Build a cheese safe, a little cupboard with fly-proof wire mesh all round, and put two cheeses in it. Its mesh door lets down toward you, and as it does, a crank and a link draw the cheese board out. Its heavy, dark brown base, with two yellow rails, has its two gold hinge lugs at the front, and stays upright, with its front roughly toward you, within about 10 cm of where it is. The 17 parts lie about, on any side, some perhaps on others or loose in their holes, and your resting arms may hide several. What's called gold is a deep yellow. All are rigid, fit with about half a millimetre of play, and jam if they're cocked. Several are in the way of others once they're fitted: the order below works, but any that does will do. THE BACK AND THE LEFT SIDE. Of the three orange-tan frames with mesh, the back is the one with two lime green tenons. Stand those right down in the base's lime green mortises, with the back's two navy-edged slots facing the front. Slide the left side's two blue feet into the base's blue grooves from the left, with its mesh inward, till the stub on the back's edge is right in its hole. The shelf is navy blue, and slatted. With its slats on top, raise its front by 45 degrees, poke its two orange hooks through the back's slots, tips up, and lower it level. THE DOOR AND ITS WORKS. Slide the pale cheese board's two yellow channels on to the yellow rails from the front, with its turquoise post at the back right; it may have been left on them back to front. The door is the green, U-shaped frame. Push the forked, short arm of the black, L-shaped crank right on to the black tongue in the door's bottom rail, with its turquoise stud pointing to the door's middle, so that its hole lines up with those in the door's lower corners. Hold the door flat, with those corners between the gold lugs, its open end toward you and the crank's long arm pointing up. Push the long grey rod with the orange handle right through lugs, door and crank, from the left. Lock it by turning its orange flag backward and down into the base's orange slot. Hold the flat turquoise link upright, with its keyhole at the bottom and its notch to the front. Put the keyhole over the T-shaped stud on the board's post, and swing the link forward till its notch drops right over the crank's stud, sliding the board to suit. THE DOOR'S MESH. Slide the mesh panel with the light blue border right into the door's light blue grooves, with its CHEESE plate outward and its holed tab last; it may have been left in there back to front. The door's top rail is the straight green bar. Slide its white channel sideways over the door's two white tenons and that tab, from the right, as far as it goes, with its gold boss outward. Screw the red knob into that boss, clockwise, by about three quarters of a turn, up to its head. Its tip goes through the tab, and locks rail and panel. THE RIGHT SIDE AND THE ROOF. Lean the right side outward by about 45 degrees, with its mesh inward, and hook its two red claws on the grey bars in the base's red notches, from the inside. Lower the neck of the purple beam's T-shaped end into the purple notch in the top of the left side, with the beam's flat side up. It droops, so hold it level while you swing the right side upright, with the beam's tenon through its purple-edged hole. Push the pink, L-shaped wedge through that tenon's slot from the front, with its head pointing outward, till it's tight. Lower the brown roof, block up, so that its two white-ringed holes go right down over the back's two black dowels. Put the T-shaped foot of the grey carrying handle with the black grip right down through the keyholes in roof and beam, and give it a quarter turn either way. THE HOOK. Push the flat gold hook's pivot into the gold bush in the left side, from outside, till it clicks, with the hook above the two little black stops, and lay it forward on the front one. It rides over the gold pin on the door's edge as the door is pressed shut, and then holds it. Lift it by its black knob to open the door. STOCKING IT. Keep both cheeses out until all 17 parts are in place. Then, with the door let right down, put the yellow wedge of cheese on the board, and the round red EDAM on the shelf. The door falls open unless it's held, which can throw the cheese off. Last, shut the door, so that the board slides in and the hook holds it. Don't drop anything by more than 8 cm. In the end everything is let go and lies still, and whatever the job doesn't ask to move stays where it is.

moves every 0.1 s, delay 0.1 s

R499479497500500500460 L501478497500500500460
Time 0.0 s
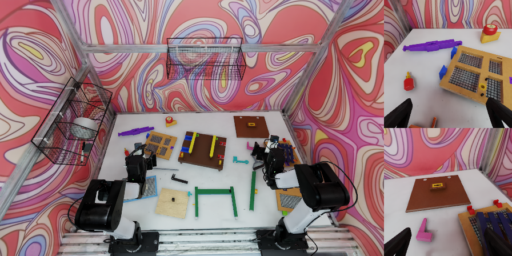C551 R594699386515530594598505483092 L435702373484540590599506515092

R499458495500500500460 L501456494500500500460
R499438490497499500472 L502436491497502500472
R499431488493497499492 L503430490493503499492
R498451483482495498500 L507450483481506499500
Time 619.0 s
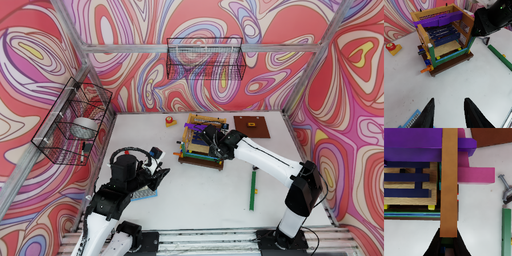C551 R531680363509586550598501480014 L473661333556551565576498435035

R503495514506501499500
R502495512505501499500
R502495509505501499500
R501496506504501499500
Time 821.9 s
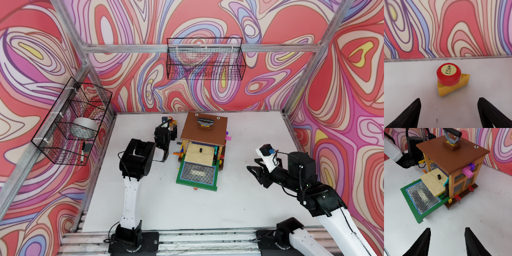C551 R556660336444551565577503564043 L463708427501525597600501499070

L496512518
L496514513497498500500
L496513511497499500500
L495511513
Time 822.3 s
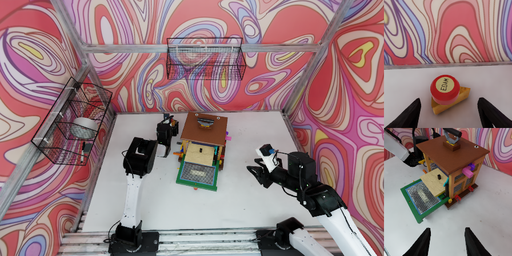C551 R556660336444551565577503564043 L464709433501524597600501499070

L495510511
L493510509
L493509506
L494509506
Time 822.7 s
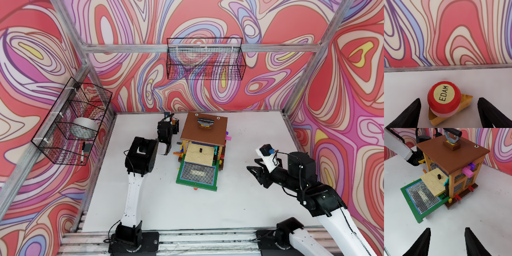C551 R556660335444551565577503564043 L464710437500524597600501499070

L495509506
L495510508
L494510506
L494509503
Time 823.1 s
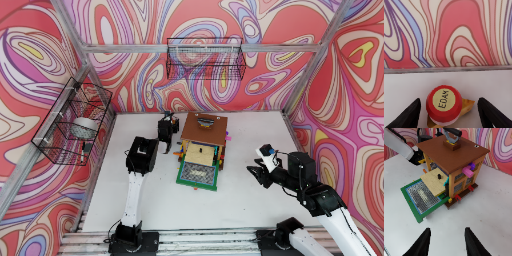C551 R556660335444551565577503564043 L464711440500524597600501500070

L494508501
L495507500
L495506501
L495506501
L496506500
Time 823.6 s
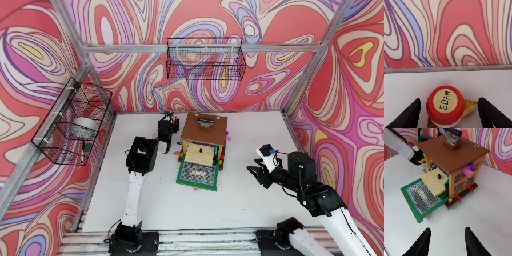C551 R556660335444551565577503564043 L463712440500525597600501500070

L498504500
L500502500
hold
hold
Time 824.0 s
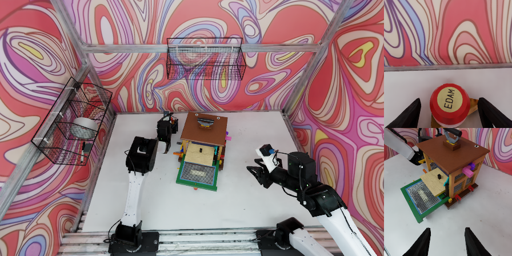C551 R556660335444551565577503564043 L463713440499526597600501500070

hold
L500500500500500500460
L500500500500500500460
L500500500500500500460
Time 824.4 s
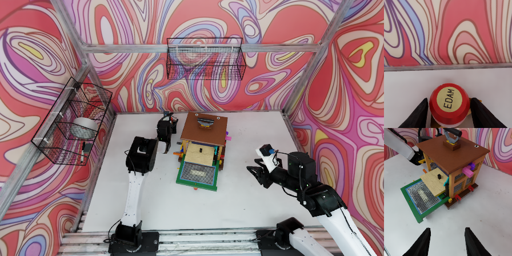C551 R556660335444551565577503564043 L463713440500526597600501500048

L500500500500500500460
L500500500500500500460
L500500500500500500460
L500496500
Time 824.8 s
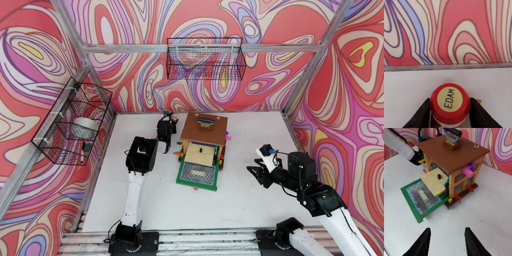C551 R556660335444551565577503564043 L463713440500526597600501500045

L500492500
L500483500
L500474500
L500462499
L500451499
L500452500
L500457501505500499490
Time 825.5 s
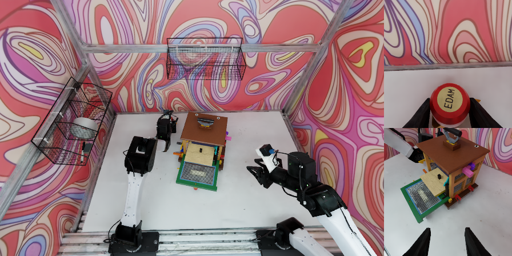C551 R556660335444551565577503564043 L463709440499530595600502500045

L500467501505500499490
L500475501504500499490
L500474501504499499490
L500473502505499499490
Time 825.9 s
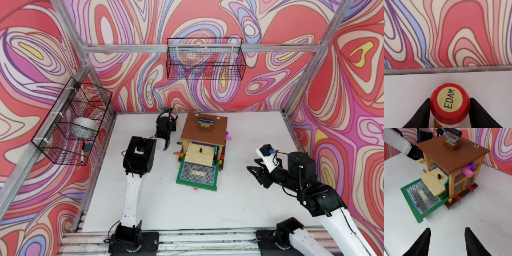C551 R556660335444551565577503564043 L463708439500530595600502500045

L500474502505499499490
L500477502505500499490
L500486501503500499490
L500496500
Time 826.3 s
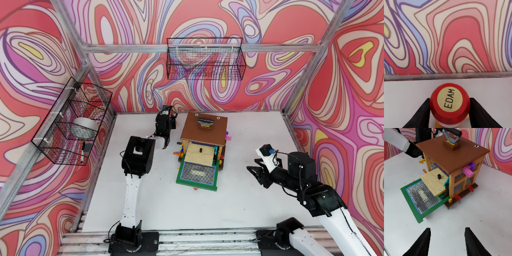C551 R556660335444551565577503564043 L463701440500527596600501500045

L499501500
L499502500
L500502500
L499502500
L499503500
L500503500
L500503500
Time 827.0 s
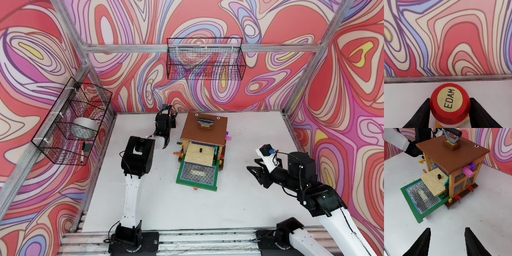C551 R556660335444551565577503564043 L463700440500526597600500500045

L500504500
L500504500
L500504500
L500503500
L499503500
L500503500
L500503500
L500503500
L491499488
L483495476500501501490
L476491465
L483479476504501501490
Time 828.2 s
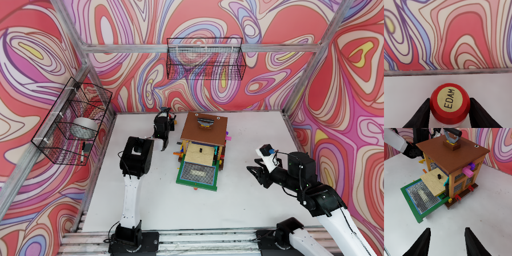C551 R556660335444551565577503564043 L459704435499530595600501501045

L489466477508503501490
L494465473508504501490
L492472462506505502490
L496476473505504502490
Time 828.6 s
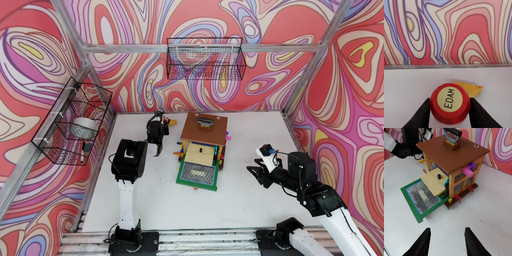C551 R556660335444551565577503564043 L454699424500528596600500500045

L496475473506504502490
L498476469506504502490
L498478458505505502490
L499478471505504502490
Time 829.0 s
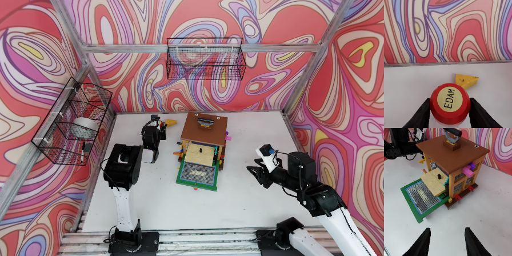C551 R556660335444551565577503564043 L452696415502526597600501498045

L502476472506504501490
L506478468506505501490
L508482458504505502490
L508483469504505502490
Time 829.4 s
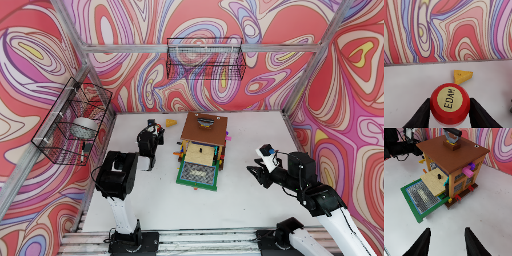C551 R556660335444551565577503564043 L451691403505523597600500495045

L511481471505504502490
L515483467505505502490
L519486458504505502490
L514487470504504502490
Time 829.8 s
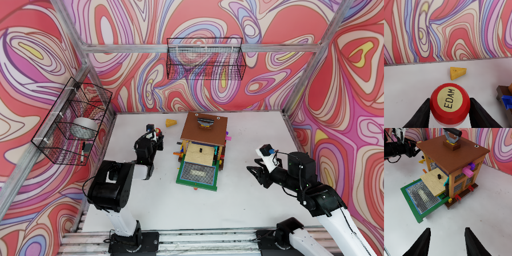C551 R556660335444551565577503564043 L453687394508520598600501492045

L515485472504503501490
L517488470504503501490
L522490461503503501490
L515491472503501501490
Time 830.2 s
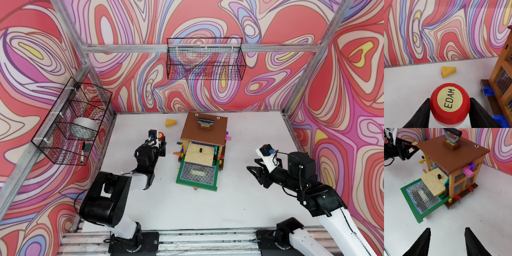C551 R556660335444551565577503564043 L460683383514516598599501486045

L515492475502500501490
L518495474501500501490
L524497466501500501490
L517499474
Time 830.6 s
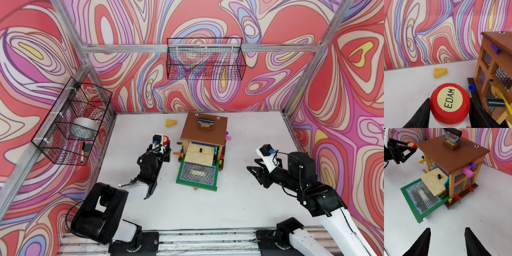C551 R556660335444551565577503564043 L467679376517512598598502483045

L516501478499498500490
L519504479499498500490
L526504474
L519504479
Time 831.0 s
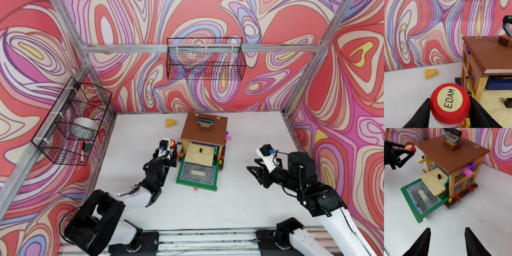C551 R556660335444551565577503564043 L476677369520510597598501479045

L516502484499497501490
L520503485500496501490
L526503484500497500490
L523502488
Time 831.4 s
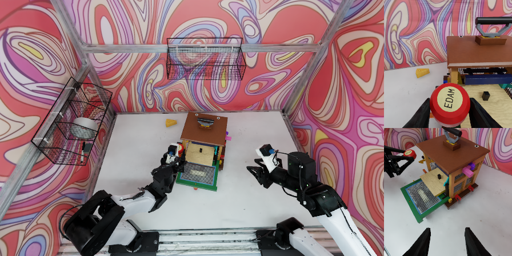C551 R556660335444551565577503564043 L486677363523510597597501477045

L516498496501496499490
L515495499502496499490
L516497500501496499490
L516498498
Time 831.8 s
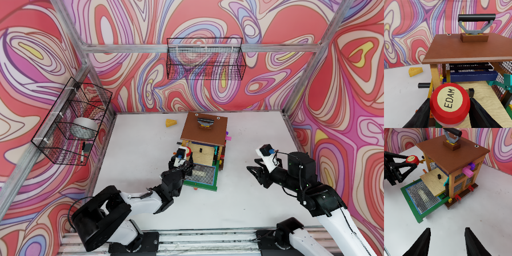C551 R556660335444551565577503564043 L493678360523510597597501477045

L512498499
L509499499
L508500499501498500490
L508500499
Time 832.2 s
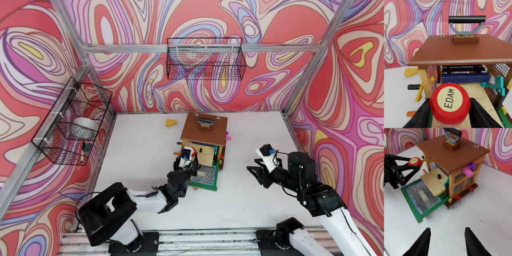C551 R556660335444551565577503564043 L498677360522509597597501477045

L509499499
L510498499
L507498499
L503500500
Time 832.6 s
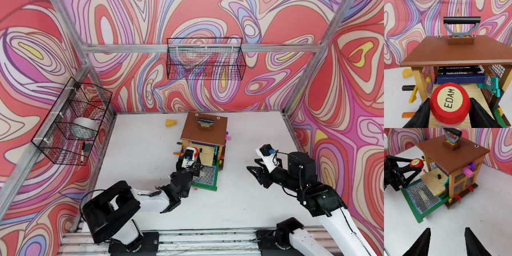C551 R556660335444551565577503564043 L501677359523508597597501477045

hold
hold
hold
L501502500
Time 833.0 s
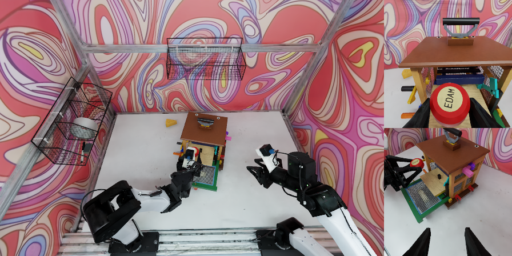C551 R556660335444551565577503564043 L501677360522508597597501478045

hold
hold
hold
hold
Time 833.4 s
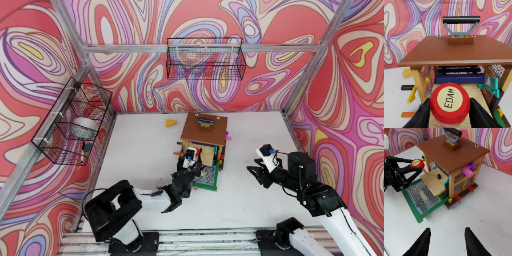C551 R556660335444551565577503564043 L501677360521508597598501479045

hold
hold
L501502508
L502503517
L502503515
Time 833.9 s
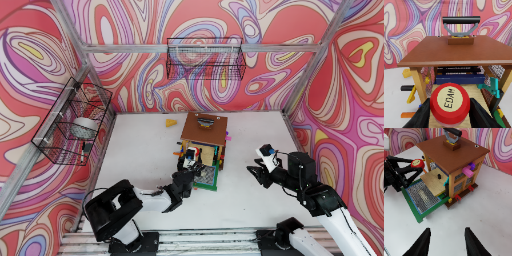C551 R556660335444551565577503564043 L501677360521508597598501479045

L502502516
L504501514
L505501515
L504502511
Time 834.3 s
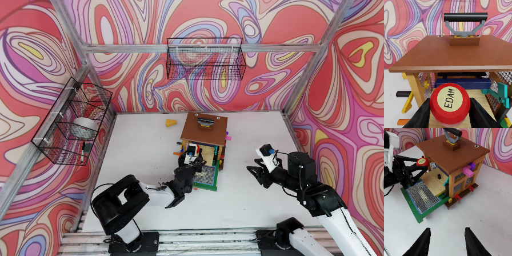C551 R556660335444551565577503564043 L502678365519509598598501481045

L503501508
L503501508
L503501510
L503501510
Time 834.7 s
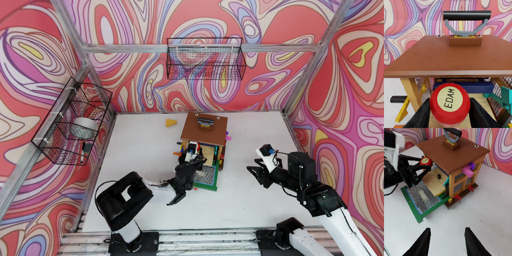C551 R556660335444551565577503564043 L502679368520508598598500480045

L503502510
L503501508
L502501505
L501500503
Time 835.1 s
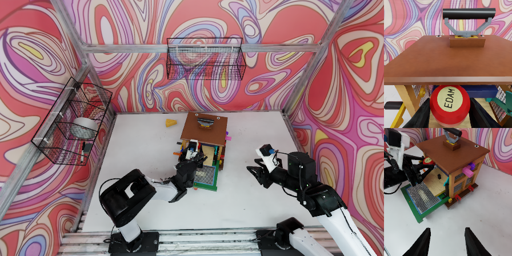C551 R556660335444551565577503564043 L503680371520509598598500480045

hold
hold
hold
hold
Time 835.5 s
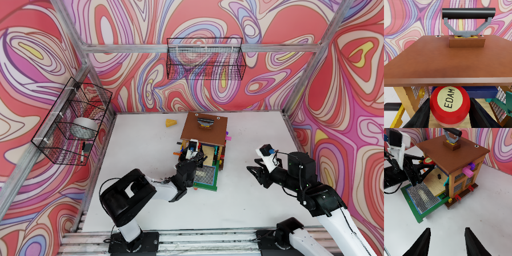C551 R556660335444551565577503564043 L503680371520508598598500480045

hold
hold
hold
hold
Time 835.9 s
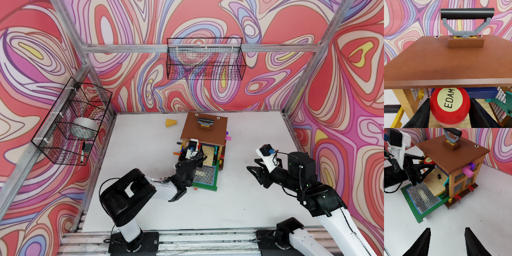C551 R556660335444551565577503564043 L503680371521508597598501478045

hold
L501501503
L502501507500500499490
L502501510
L502500511
L502499507
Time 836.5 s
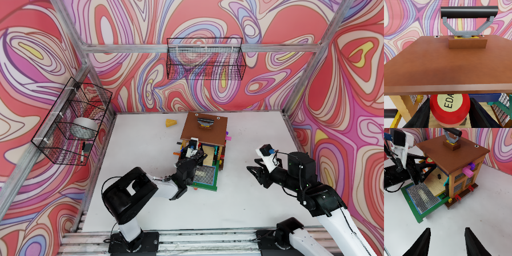C551 R556660335444551565577503564043 L504680374521508597598501479045

L503499507
L503501507
L503502507
L502502507
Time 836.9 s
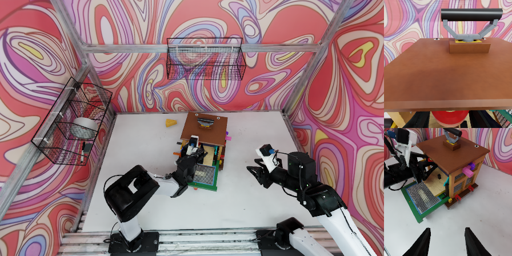C551 R556660335444551565577503564043 L504679376521508597598500479045

L503502507
L503502507
L502503504
L501503501
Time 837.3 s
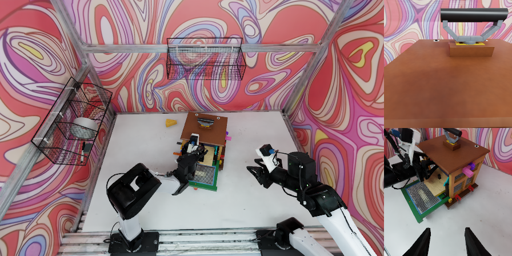C551 R556660335444551565577503564043 L505679379521507597598500479045

L500502500
L500502500
L500502500
L500502500
L500502500
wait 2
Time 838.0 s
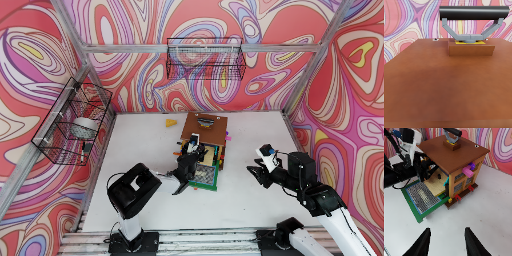C551 R556660335444551565577503564043 L505680379522508597598500478045

hold
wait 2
L501500503501500499490
L501500507
L502500510
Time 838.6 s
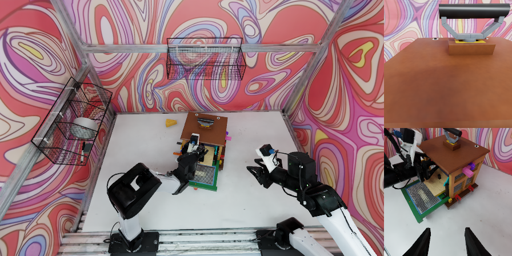C551 R556660335444551565577503564043 L505680379522508597598500478045

L502499511
L502498507
L503500506
L503502506
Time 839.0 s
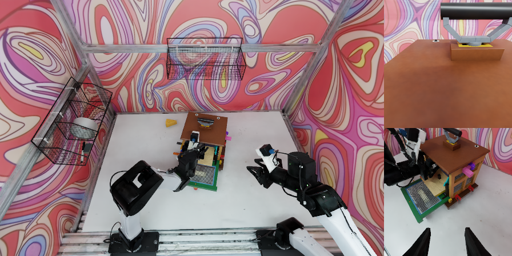C551 R556660335444551565577503564043 L506680382521508597598500479045

L502503506
L501503506
L502502507
L502502506
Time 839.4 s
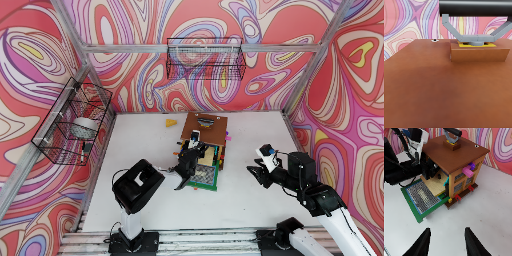C551 R556660335444551565577503564043 L506681385521508597598500479045

L502501504
hold
hold
hold
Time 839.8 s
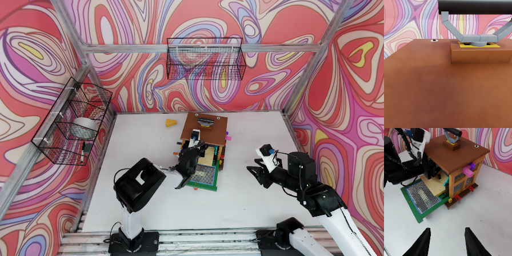C551 R556660335444551565577503564043 L506681385521508597598500478045

L500500500501500500516
L500500500501500500516
L500499500501500500514
hold
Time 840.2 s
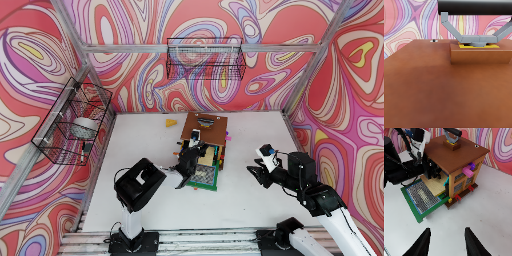C551 R556660335444551565577503564043 L506681386522507597598499478059

hold
hold
L497501485
L495500470
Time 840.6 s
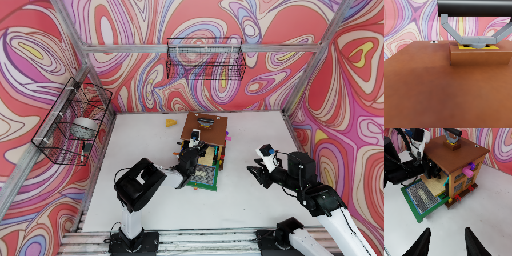C551 R556660335444551565577503564043 L506681386522507597598500478059

L491499457
L493493465
L488486467
L483484467501497498500
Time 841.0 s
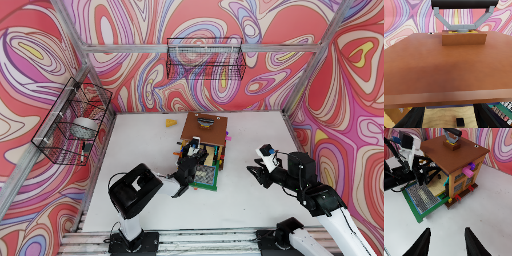C551 R556660335444551565577503564043 L506682375524508597597501475059

L478485460500497499500
L470471470499496499532
L459463482498495500532
L450459497496493502517
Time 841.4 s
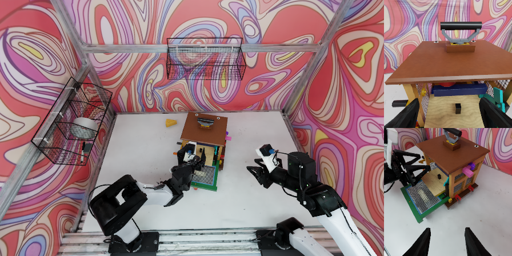C551 R556660335444551565577503564043 L500670365524504597597499476090

L446465507493493505500
L456483514489495508500
L467492518488498508500
L473498518488499507500
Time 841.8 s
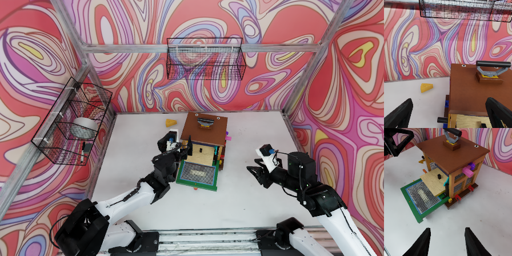C551 R556660335444551565577503564043 L482655370513505599599498487091

L475504521488499506500
L475503524489499504500
L477503527491499503500
L480513530491499503500
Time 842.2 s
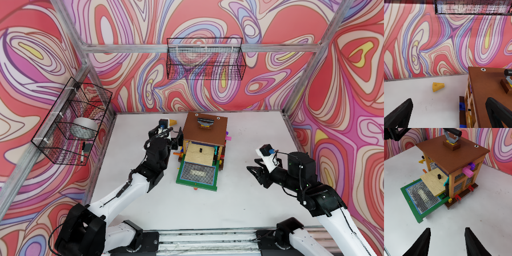C551 R556660335444551565577503564043 L473653378508513599600501492091

L484520530491499502500
L485522531492499502500
L488523531493499501500
L490522531495498500500
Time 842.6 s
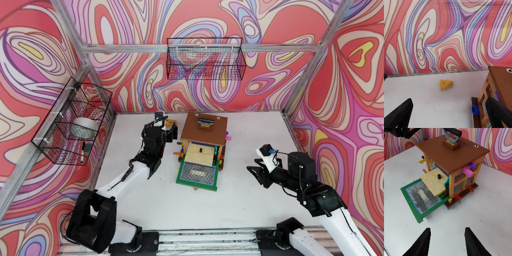C551 R556660335444551565577503564043 L466660390503522598600503496091

L492523530496498499500
L493523529497498499500
L494522529499498498500
L495522529500497498500
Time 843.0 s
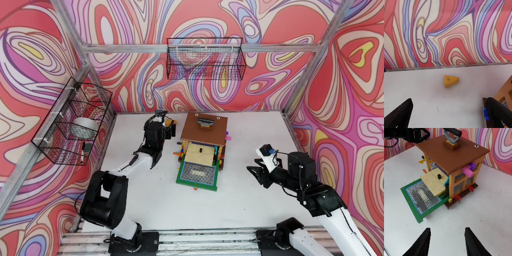C551 R556660335444551565577503564043 L462671400500529596600504499091

L497524528500497497500
L498525527500497497500
L498524527501497497500
L500525527501496497500
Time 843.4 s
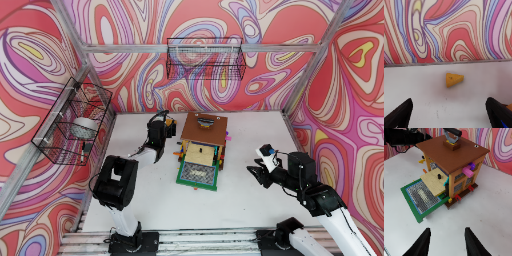C551 R556660335444551565577503564043 L461683409497533594600504501091

L501526526501496497500
L502528525501496497500
L504529523501496496500
L506530522501496497500
